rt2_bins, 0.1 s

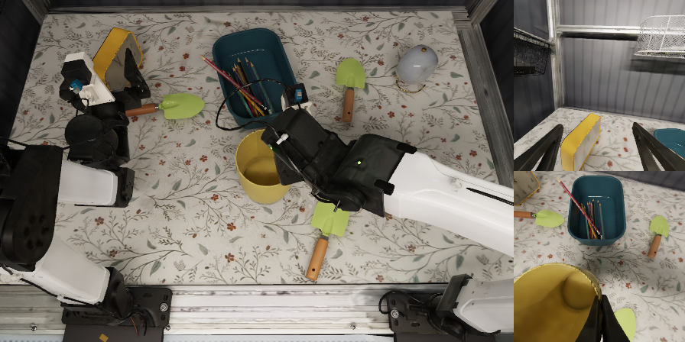R 273 -22 155, 61 17 -78, 28 -96 1, 6. L 420 332 202, 97 19 18, 17 -98 8, 93. Camera 0 37 726, 37 1 -93, 2 -100 -1

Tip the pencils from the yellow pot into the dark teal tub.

0 128 128 128 128 128 128 255 128 128 128 128 128 128 10
